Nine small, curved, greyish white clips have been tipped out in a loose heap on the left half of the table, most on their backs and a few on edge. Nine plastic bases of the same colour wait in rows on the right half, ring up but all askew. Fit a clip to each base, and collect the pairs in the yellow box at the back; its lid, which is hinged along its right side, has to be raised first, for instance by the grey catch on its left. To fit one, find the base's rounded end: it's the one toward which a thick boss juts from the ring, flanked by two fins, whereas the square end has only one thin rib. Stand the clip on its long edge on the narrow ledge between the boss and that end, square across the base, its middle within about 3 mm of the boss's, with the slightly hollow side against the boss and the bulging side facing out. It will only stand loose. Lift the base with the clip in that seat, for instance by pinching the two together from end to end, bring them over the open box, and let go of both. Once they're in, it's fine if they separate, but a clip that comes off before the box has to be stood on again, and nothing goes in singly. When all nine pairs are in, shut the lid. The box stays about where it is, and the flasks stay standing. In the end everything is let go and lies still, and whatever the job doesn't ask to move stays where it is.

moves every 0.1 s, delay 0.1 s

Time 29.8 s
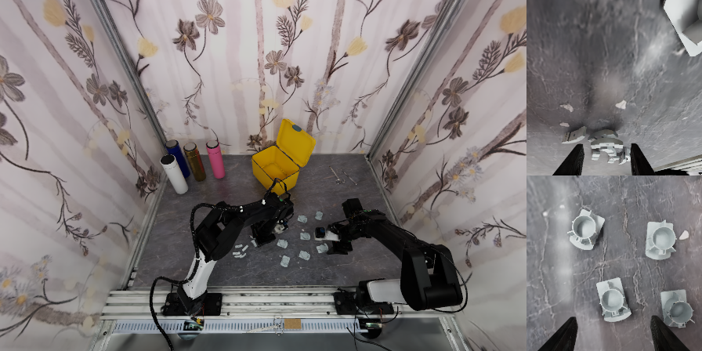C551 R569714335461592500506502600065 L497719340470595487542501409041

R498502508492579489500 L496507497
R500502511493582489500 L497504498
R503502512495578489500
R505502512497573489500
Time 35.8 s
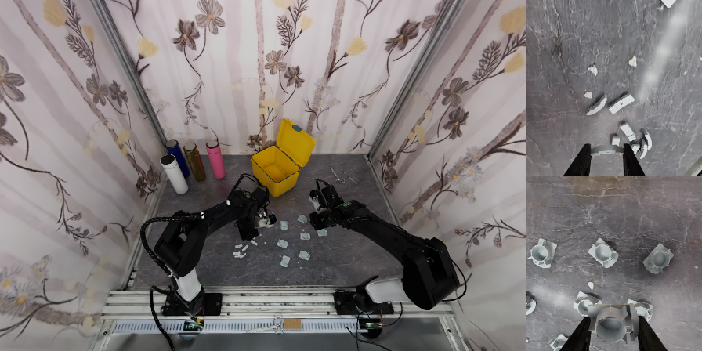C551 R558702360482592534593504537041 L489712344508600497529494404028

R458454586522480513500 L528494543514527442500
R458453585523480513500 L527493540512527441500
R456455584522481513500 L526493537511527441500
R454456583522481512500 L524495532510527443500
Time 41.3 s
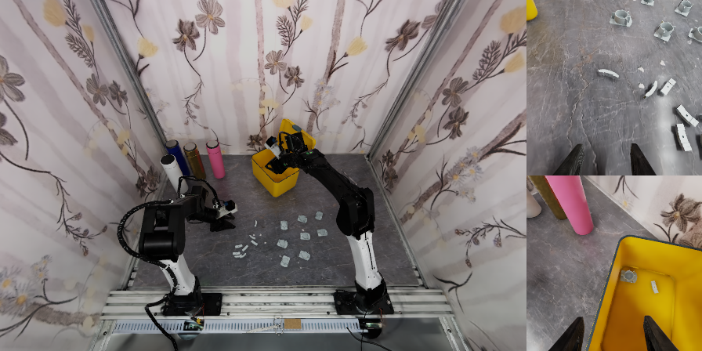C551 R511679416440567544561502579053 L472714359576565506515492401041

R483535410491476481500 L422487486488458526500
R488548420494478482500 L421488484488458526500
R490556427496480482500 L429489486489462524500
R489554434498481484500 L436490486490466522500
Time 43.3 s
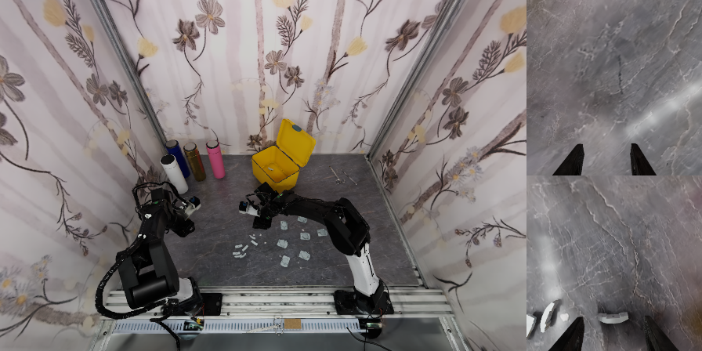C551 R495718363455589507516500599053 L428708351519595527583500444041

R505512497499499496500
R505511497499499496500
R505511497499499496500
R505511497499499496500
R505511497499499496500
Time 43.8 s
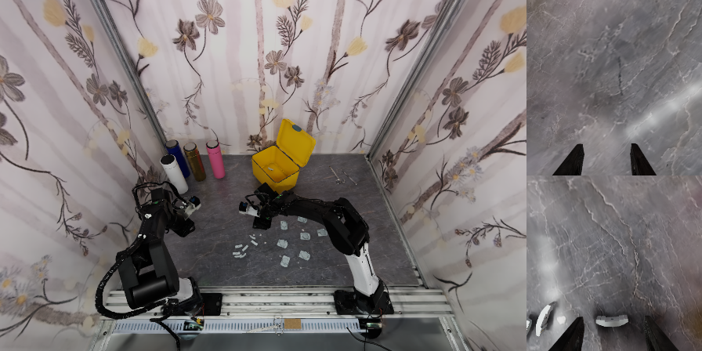C551 R495719363456589507515500599053 L428708351519594527583500444041

R504508496499500497500
R504505496
R502502497
R501499498
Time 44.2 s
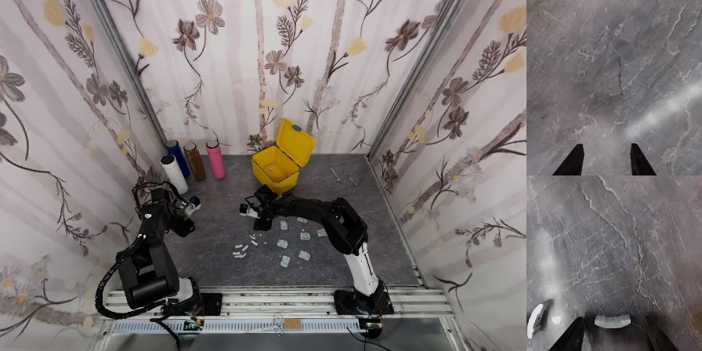C551 R496722363458590507515500599053 L428708351519594527583500444041

hold
hold
hold
hold
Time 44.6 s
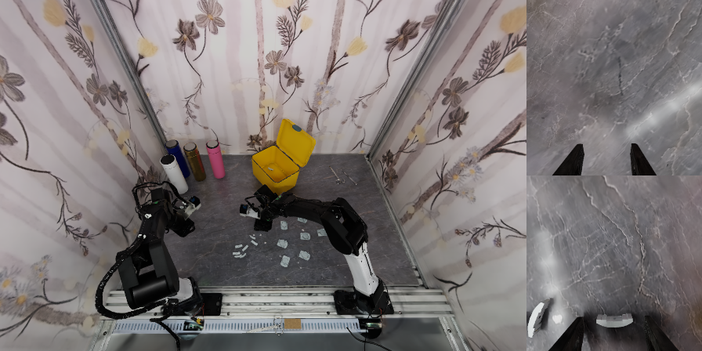C551 R496722362459591506515500599053 L428708351519594527582500443041

R499498500
R499498500
R499498500
R499498501
R499498501
R499498501500500501470 L511501498496494500500
R499498501500500501470 L521502495493487499500
R499498501500500501483 L538504489486474498500
R499498501500500501495 L550506483480463498500
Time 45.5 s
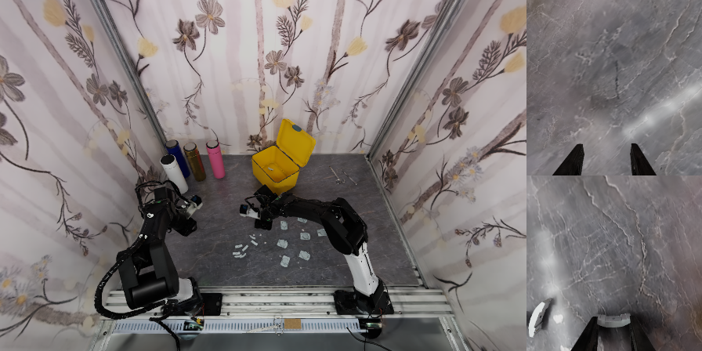C551 R496722362459591506515500599028 L432707352518595526585498447041

R500488500500500500495 L556510476474454498500
R501479500500500500495 L554513472470448498500
R514469500500499500505 L551512472469444499500
R526461500 L551511474469442500500
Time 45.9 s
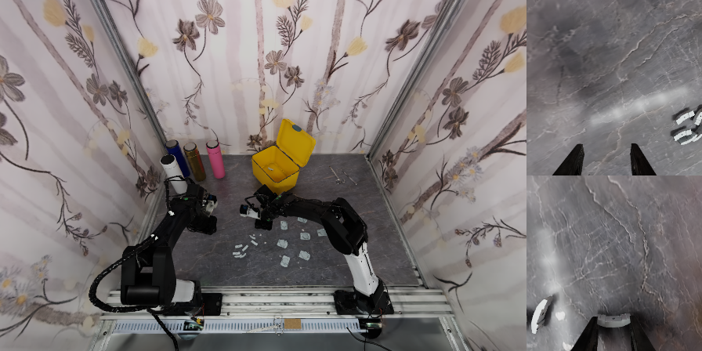C551 R497722362460591505515501599028 L450708348517598514595487472041

R549458498502495502500 L552511473469442501500
R572464497502494502500 L553510472468442501500
R586474493500491501500 L552510473469444501500
R588480490500489500500 L552509473469446501500
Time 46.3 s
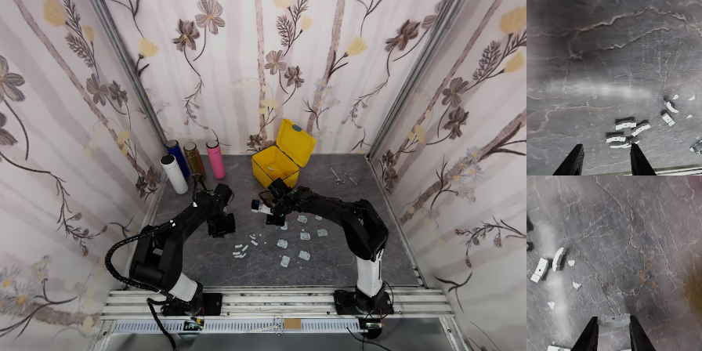C551 R513711362459591506514500599028 L471710343519598493594484529041

R585485487500487501500 L541514477474455502500
R584488484500486501500 L530518480478464503500
R584498483500485501500 L515523485485476503500
R583507481500484501500 L506525490490485504500
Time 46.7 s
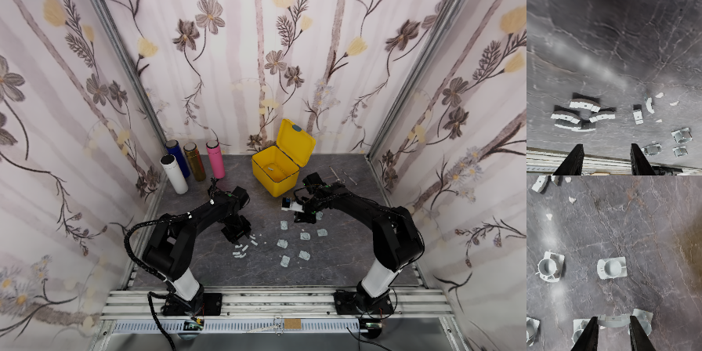C551 R542706361459591504509500600028 L485713338526595481576492565041

R580513480499484501500 L499521491493492504500
R578514479499483502500 L496517490494495504500
R567511481500484502500 L496513489495497504500
R557511481499484502500 L495512488494498504500
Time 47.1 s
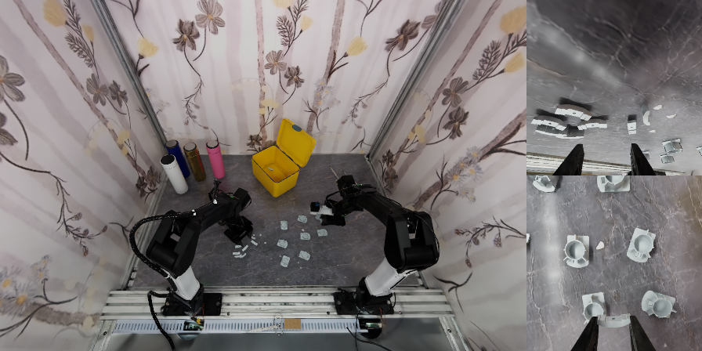C551 R570710360460592502503499600028 L487716339529594481569493572041

R534516481498486502500 L495511487494499504500
R518521482496488502500 L494511487494499505500
R499522484496491502500 L494509488495499504500
R490522487497493503500 L496506491496500503500
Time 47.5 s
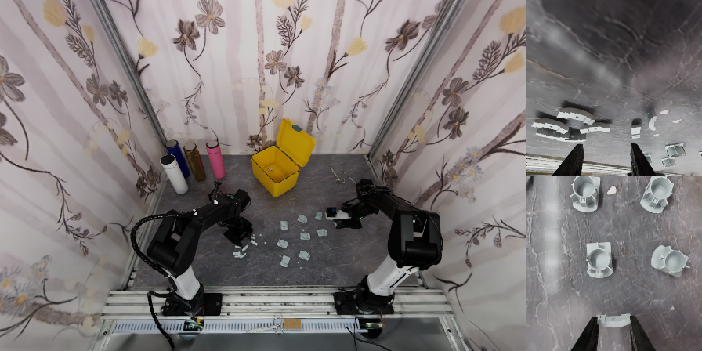C551 R583713357460592499493498600028 L486717338528594479568496573041

R486518491498496502500 L497503495498500502500
R485514494498497502500 L498501497
R486510496498499502500 L498500498
R487508495497500502500 L498500498
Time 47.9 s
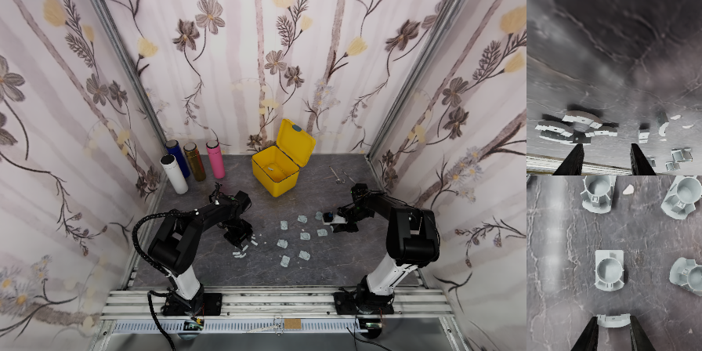C551 R580718356460592497488498599028 L486718337527594477568498573041

R487508493496501502500 L498500499
R486508493496501503500
R490507493496502503500
R493506493496502502500
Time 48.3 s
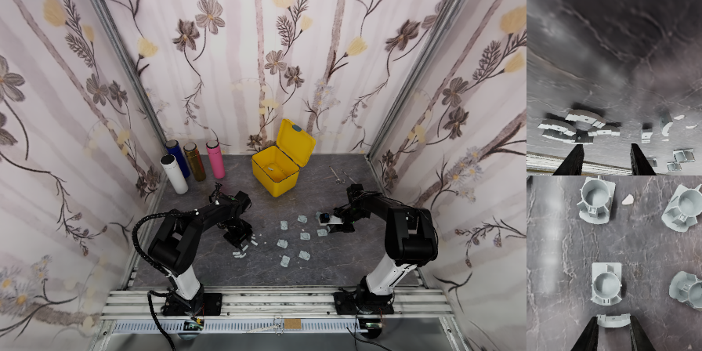C551 R577719356460591497487497599028 L486718336526594477568499573041

R496505493496502502500
R496504493496501502500
R497503493496501502500
R497503492496501502500
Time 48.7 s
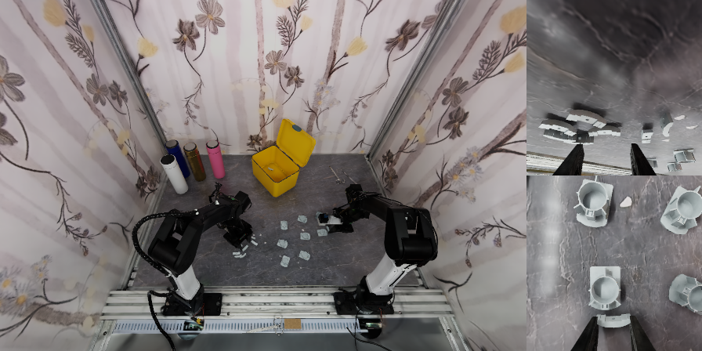C551 R576720356459591498488497599028 L486718336526594477568499573041

R497503493496501502500
R498503494496500501500
R498501496
R499500497
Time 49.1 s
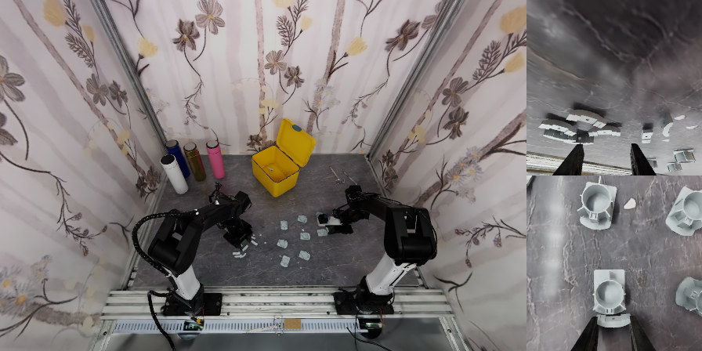C551 R576721355458591496489499599028 L486718336526594477568499573041

R500498498
R500498500
hold
R501499502
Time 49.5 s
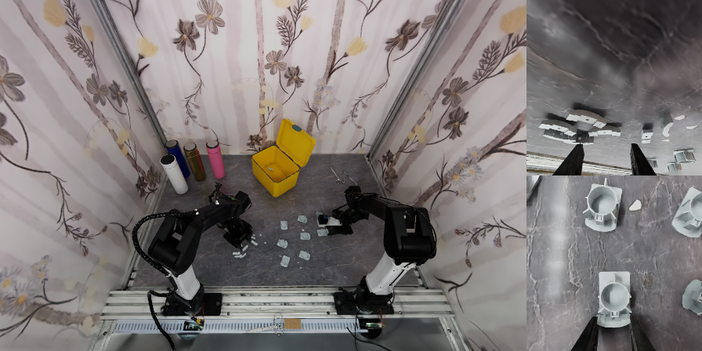C551 R575721354458591494488501599028 L486718336526594477568499573041

R500499502
R500499503
R500499503
R501499503
R500499502
hold
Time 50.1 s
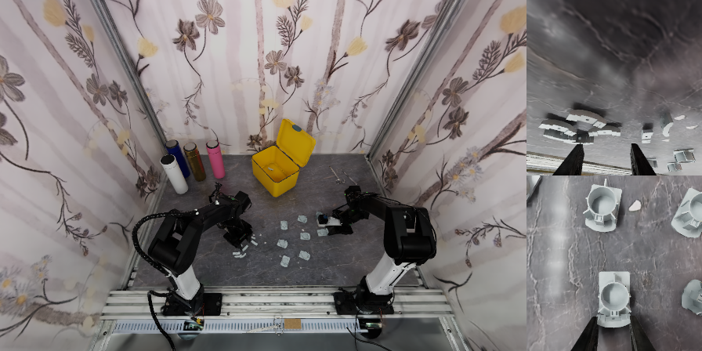C551 R575721354458591494488501599028 L486718336526594477568499573041

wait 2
R499501501 L500505500
R497502501 L500510500
R497503501 L500514500501501500500
R498504501501501500500 L501515501
R499504502 L501510503
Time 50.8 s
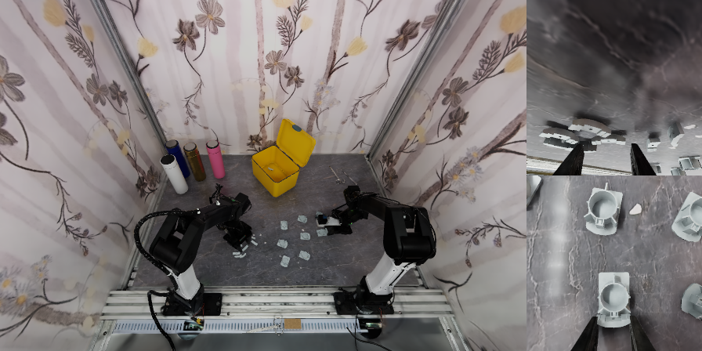C551 R574721354458591494488501599028 L485721335525593475568501573041

R500504501 L502505505
R500504500 L503502505
R500504499 L502502504
R500504498 L502502503
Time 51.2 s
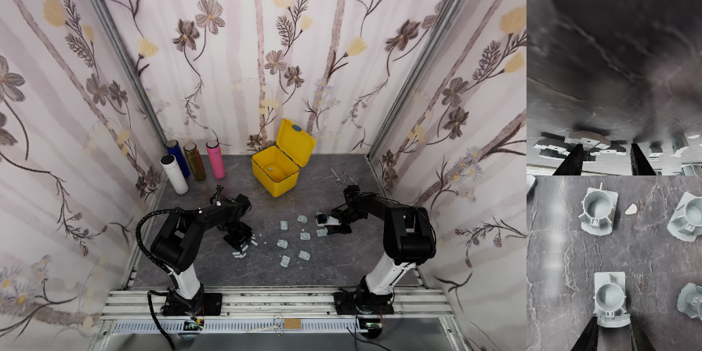C551 R574721355458591495488500599028 L485723335526594476569500573041

R500504498 L502501503
R500503497 L501501502
R500502498
hold
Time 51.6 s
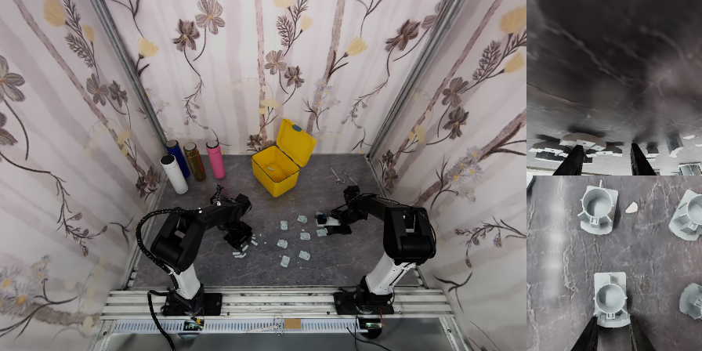C551 R574721354458591495489500599028 L485723336526594477569499573041

hold
hold
hold
R500500500499500500538
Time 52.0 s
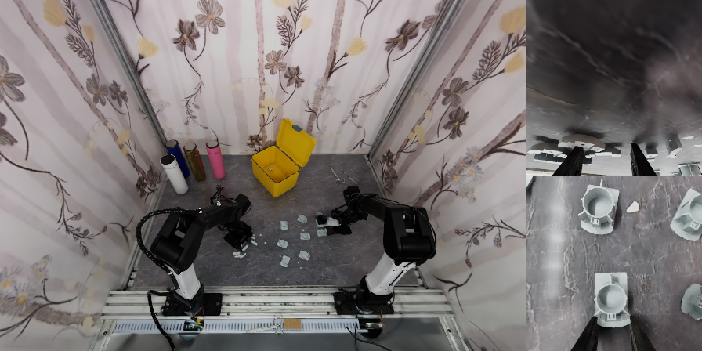C551 R574722354458591495489500599028 L485723336526594477569498573041

R500500500499500500538
R500499500500500500523
hold
R500498501
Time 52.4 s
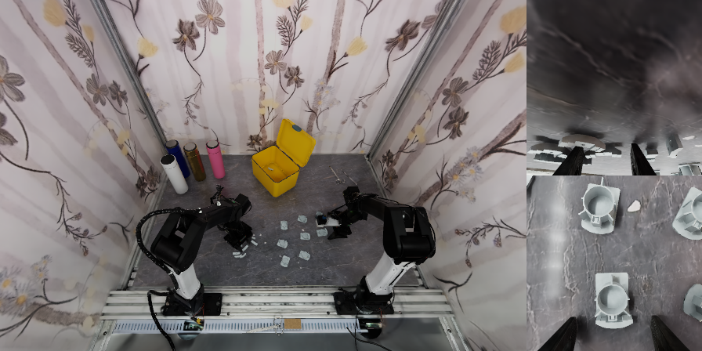C551 R574722354458591495489501599065 L485723336526594477569498573041

R500498501
R500498501
R500498501
R500489500
R500480500
R499477500499508499500
R497477502499516498500
R495484501497535495500
R494492500494550493500
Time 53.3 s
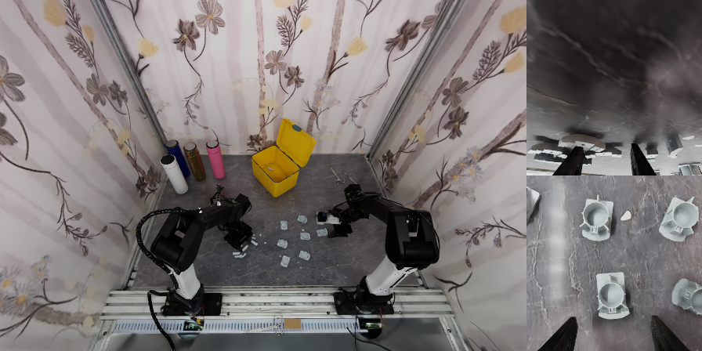C551 R574717354458591498498501600065 L485723336526594477569498573041

R496499500492564491500
R498500507493573490500
R500500512494578489500
R502499515495580489500
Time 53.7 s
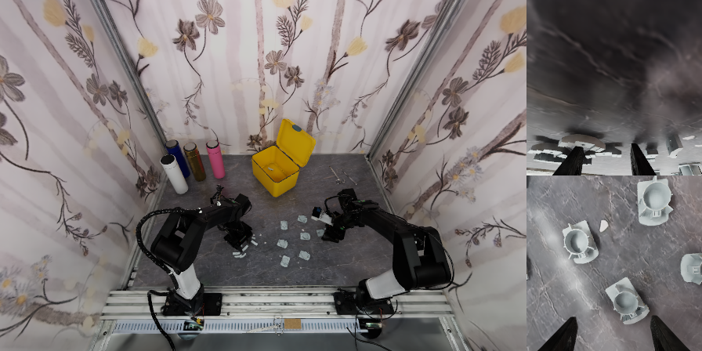C551 R569716350469595508549509587065 L485723336526594477569499573041

R504499515497574490500
R507499513498567490500
R508497513501553492500
R508496514503540493500
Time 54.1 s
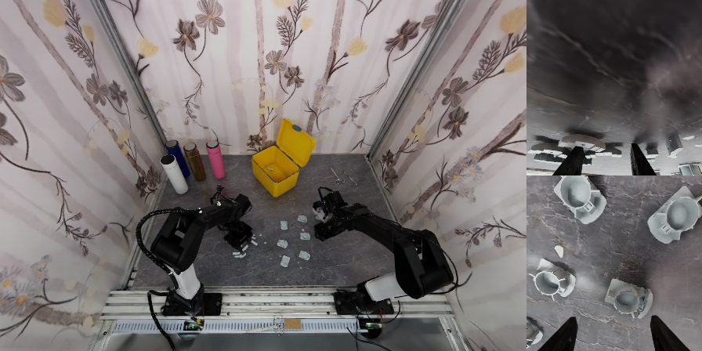C551 R568716349485598514589507545065 L485723336526594477569499573041

R508496514504526495500
R507496512504516496500
R506496512504509497500
R504496512504505497500
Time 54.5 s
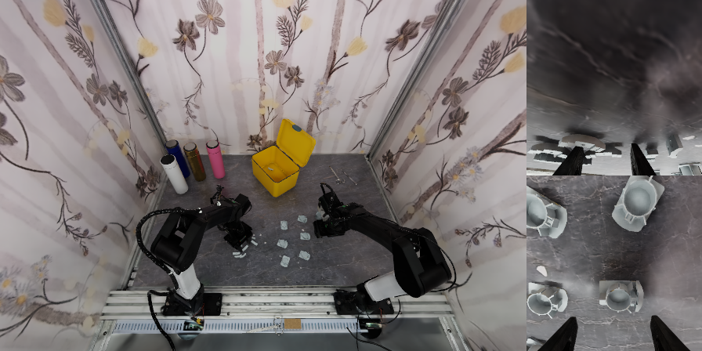C551 R569716349494599515599504515065 L485723336526594477569499573041

R503496512504503497500
R503496513505502497500
R502496511504501498500
R501497508503500499500
